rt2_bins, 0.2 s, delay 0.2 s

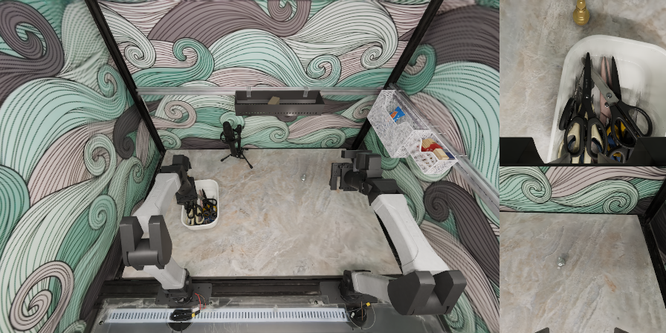R 339 -303 218, 75 0 -66, 1 -100 1, 73. L 320 314 108, 29 7 -95, 29 -96 2, 32. Camera -124 62 878, 65 -1 -76, -1 -100 0

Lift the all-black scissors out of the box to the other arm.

0 128 128 128 128 128 128 3 139 132 115 125 131 127 146
